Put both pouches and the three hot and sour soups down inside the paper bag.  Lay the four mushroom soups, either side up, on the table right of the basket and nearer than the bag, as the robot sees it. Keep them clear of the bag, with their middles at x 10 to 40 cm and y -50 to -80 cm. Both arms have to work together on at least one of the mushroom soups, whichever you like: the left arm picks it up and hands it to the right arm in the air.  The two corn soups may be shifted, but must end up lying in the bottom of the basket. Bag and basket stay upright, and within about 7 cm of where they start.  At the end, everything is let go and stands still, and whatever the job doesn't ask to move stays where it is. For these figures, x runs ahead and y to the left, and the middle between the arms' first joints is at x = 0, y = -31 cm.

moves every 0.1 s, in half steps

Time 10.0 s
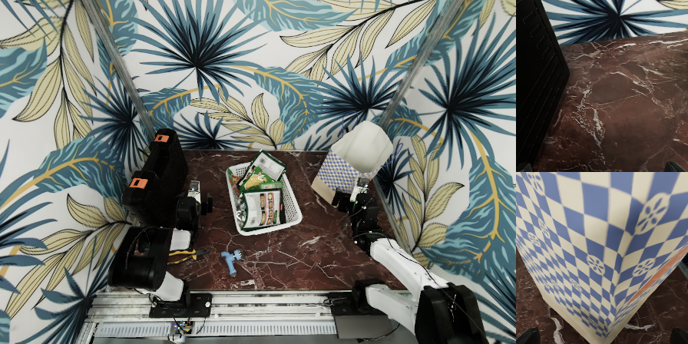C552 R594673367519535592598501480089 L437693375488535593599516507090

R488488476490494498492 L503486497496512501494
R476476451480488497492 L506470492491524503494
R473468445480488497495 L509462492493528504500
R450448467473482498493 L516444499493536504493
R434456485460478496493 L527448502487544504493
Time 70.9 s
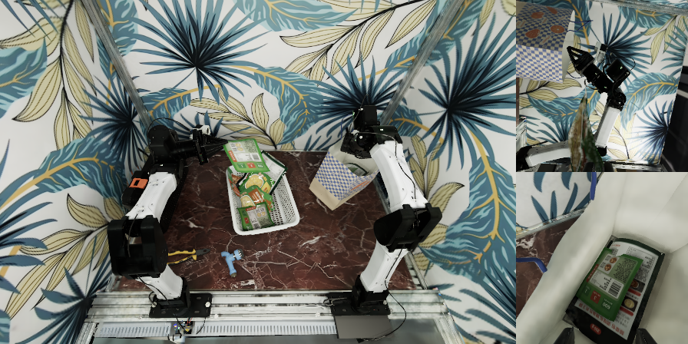C552 R593644397523577559593500464041 L478619376597498524494401512004

R456432459513476488500
R455438455512476489500
R452446446510476488500
R440446436509472486500
R452446449510476490500
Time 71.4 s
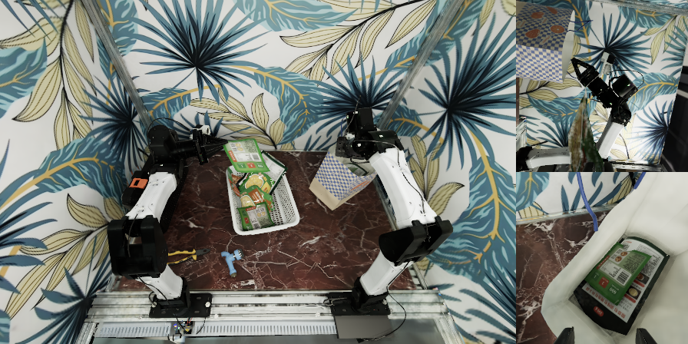C552 R583637388518574565598493480041 L478619376597498524494401512004

R456444445513478490500
R455452441510478490500
R445454431512474489500
R455454446512478492500
R461454444513478493500 L511514495489502500498
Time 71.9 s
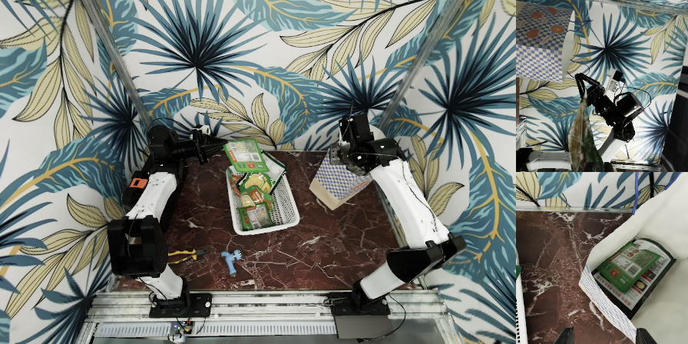C552 R573632378513571569599487494041 L478619376597498524494401513004

R458454441512478492500 L524528488477504499498
R444458429512472489500 L534540481469506499498
R458460444510478493500 L527530482476504501498
R465462442511478495500 L526530481476504501498
R464464438512478492500 L527532480474504502498
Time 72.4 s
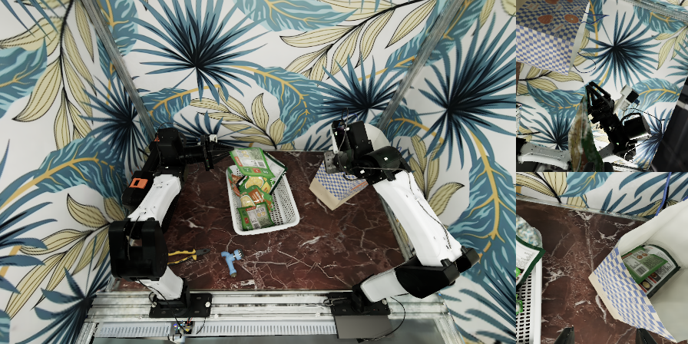C552 R564628368507568573598482509041 L484626373598501522495404528004

R450464426513472490500 L535542475469506502498
R462464442511478495500 L527532480476504501498
R469466444511480495506 L527534480473504501498
R465470440512478492506 L529536478472504502498
R452474429510472490500 L535538473467508503498
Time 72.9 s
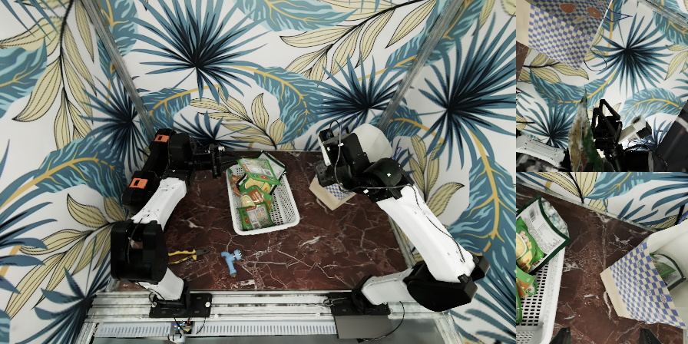C552 R553625357498565576594475525047 L490633370598506519497411545004

R450474424513468490505 L538542467463508505498
R455476427513468490505 L536546466460508505498
R459480434513472490500 L533546468463508505498
R456482437513470490506 L535546467462508506498
R454486436513470490506 L536548466459508506498
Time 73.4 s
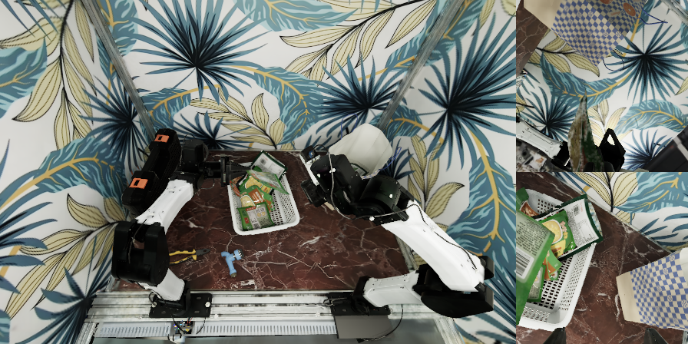C552 R541624343486562577583466543055 L497642365598513513502423563004

R461488444512472492500 L531546468462508506498
R463486447513474493500 L519534476470506503498
R470486454514476495500 L506520489480504502498
R472486455513476496500 L503512494486502500498
R480482470511482500500 L502508496490504498498
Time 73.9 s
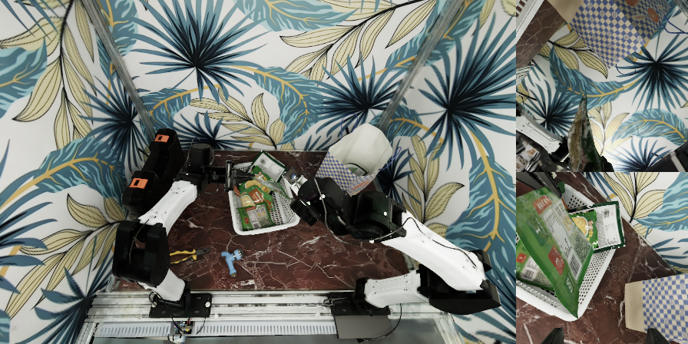C552 R533627333477561576570456557056 L500646361598517509506430572004

R482478475511482500500 L502506496493504498498
R485480478513482502500 L502504496493504498498
R484482477511482500500 L502504496493504498498
R486480480511484503500 L503502497494504497498
R486476483510486505500 L503502497
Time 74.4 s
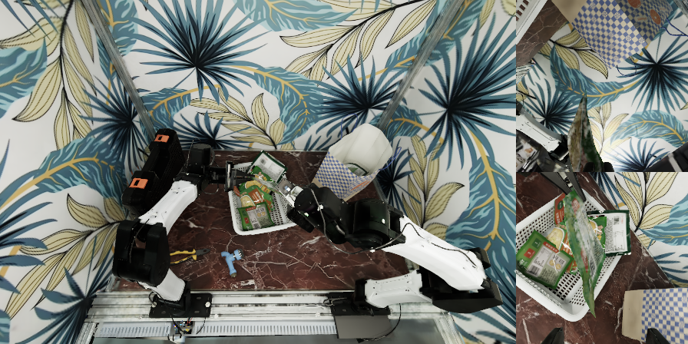C552 R529628329473560575561450562056 L500647361598518509506433574004

R489478483508486506500
R492478486507490507500
R493480487511480500500
R490482487513470493500
R492480488513472496500
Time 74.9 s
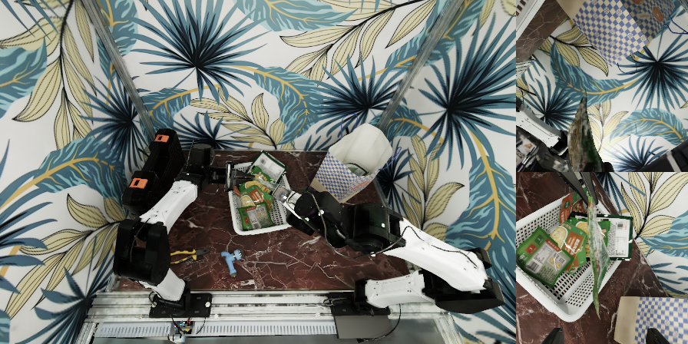C552 R528629328470559575551444565056 L501646361598517507506433574004

R490476490508480503500
R492476491504486507500
R492478491501490510500
R495480491501492510500
R495480491501494513500
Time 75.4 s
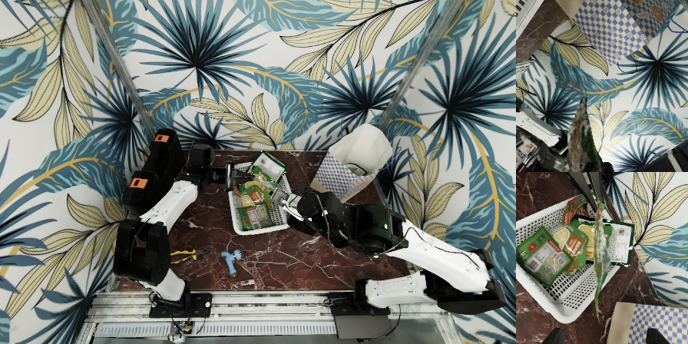C552 R527628327466558574546441567056 L501646361598516507506433574004

R496480493501496513500
R499486496500498508500
R497496497
R496502498
hold
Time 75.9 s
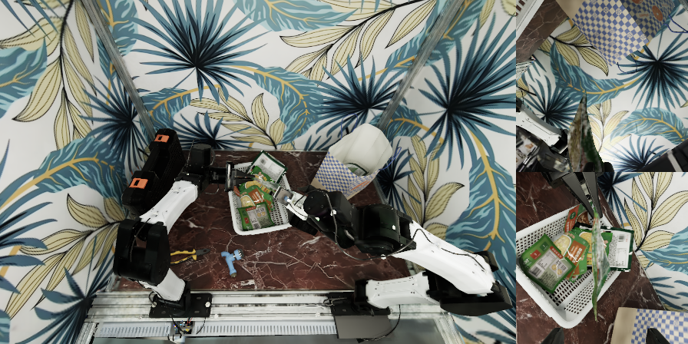C552 R527625327463556574548443567056 L501646361598516507506433574004

hold
R482520519
R469534535
R469538535
R468538539
R469530535
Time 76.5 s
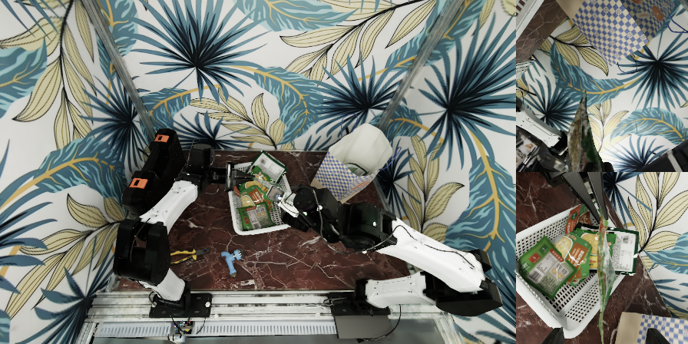C552 R523631331463557573548444568056 L501646361598516507506433574004

R474526536
R478522526
R481518524
R485516522
R488518522
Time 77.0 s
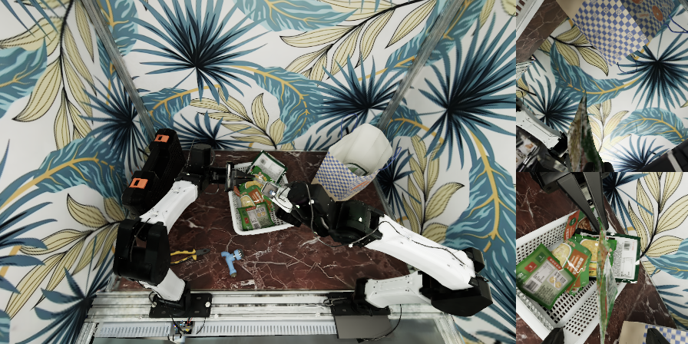C552 R520634336462556574548444567056 L501646361598516507506433574004

R490520521
R488520519
R491520520
R491520520
R493518515
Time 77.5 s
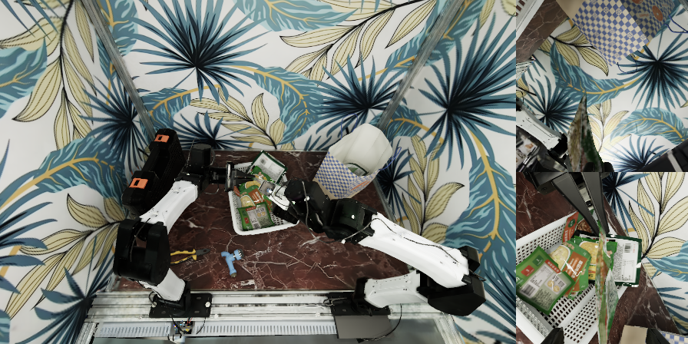C552 R518636339462556574548444568056 L501646361598516507506433574004

R494514511500500497460
R498512507500500497460
R501512507500500497462
R501512507500500497483
R503510506
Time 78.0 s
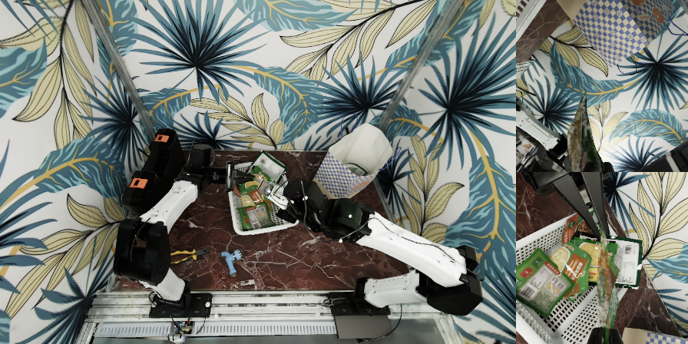C552 R518637340461556574548444567003 L501647361598517507506434575004

R501508504
R501506501 L499496499
R501506501 L500494497
R501506501 L500494497
R501506501 L500494497
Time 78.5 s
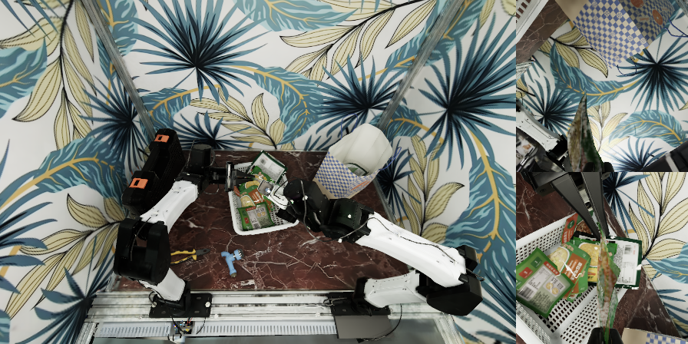C552 R518637340461555574548444567003 L500647361598517508506434575004

R501506501 L500494497
R503504500 L502494496
R503504500 L502494496
R501504499 L502494496
R501504499 L502494496
R501504499 L502494496
R501504499 L502494496
R501504499 L502494496
L502494496
L500494497
L500494497
L500494497
L500494497
L500494497
L500494497
L500494497
L501494499
L501494499
L501494499
L501494499
L501494499
L501494499501500499526
L501494499503500500526
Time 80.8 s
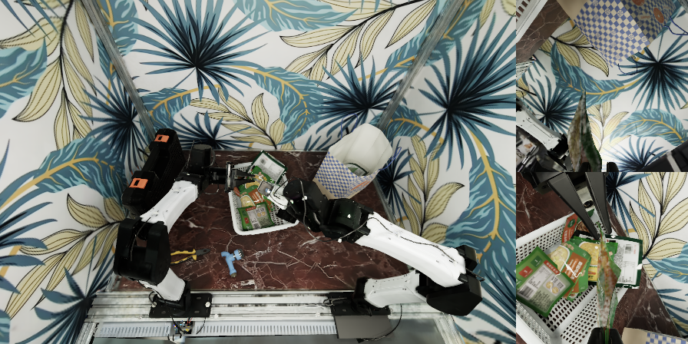C552 R518639340463557573547443568003 L501646360599516506507433574019

L500496500501500501518
R496482504503500506498 L494510514497492503500
R494480503503500506498 L492514518494492505500
R494482503503500506498 L494514517493492504500
R494482503503500506498 L495514515493492504522
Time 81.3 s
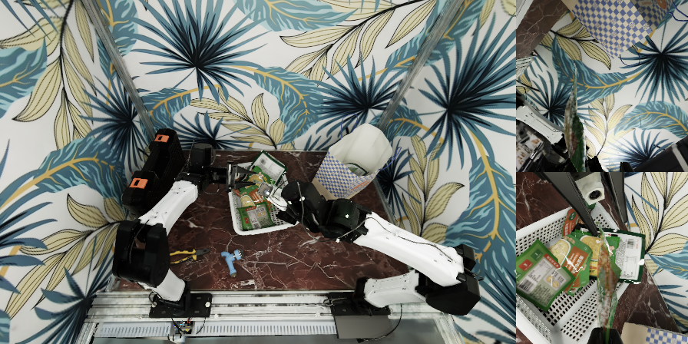C552 R519640340464558573546443568003 L502645359599515504508431572033

R494484503503500506498 L497516514493492504522
R496482501503498506498 L495516513494494503512
R496482501503498506498 L497514511494496503500
R496484501503498506498 L498512507
R497488500 L497510506
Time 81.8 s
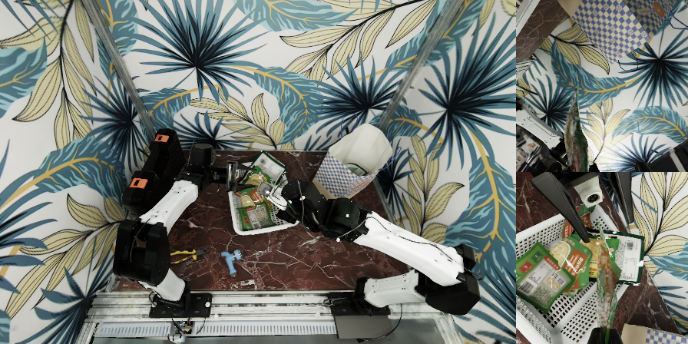C552 R518639340463558573547443568003 L501646360598517506507432573049

R499492501 L487506501513500505500
R499492501 L477500499529502508500
R528494495507506504498 L473498498541506511500
R560498490514514506498 L475496494548508513500
R571502488515518505498 L482502490539508510500
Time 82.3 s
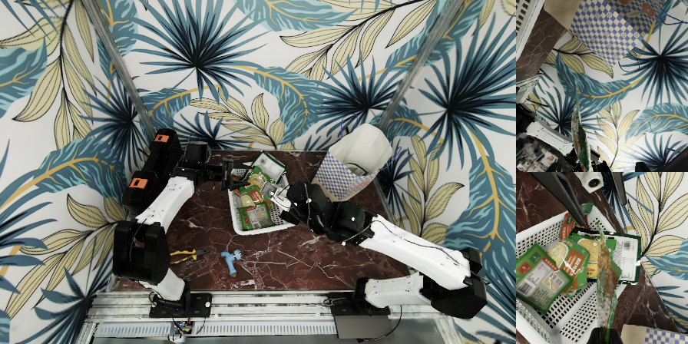C552 R522638339463554575549443566003 L497645362598520509510421560049

R579514497511520500498 L486510488534508509500
R579526508509520497498 L488510490532508511500
R585546514503520494498 L487502493535508511500
R570542510502518493498 L490500495528508509500
R568538508502516493498 L490504495528508509500
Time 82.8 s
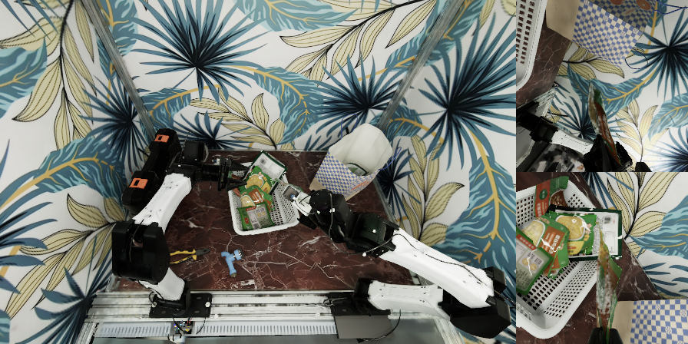C552 R536641339470551581556441558003 L494645362597524510517412544049

R568544505503514492498 L490508495528508509500
R582558505500516489498 L489508494531510509500
R566548503502514490498 L490506495525508509500
R561546500500512492498 L490504495527508508500
R561552497499512490498 L490506495528510509500
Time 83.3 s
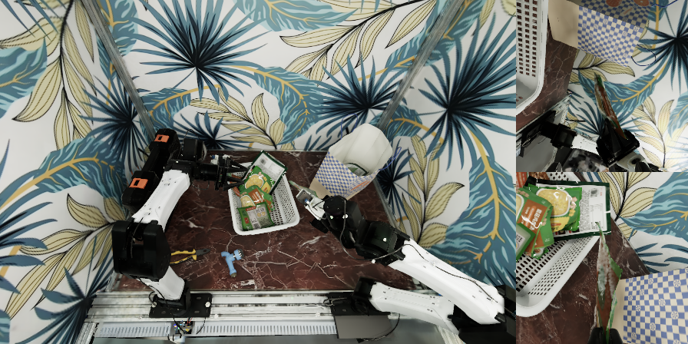C552 R549648340479551583559439552003 L492646362596527511523407529049

R575564495496516487498 L489506497529510511500
R558552495496512490498 L492504497525508509500
R557554490495512489498 L492504494525510509500
R563562488492512486498 L490504495528510509500
R574574482489514483498 L487502498532510511500
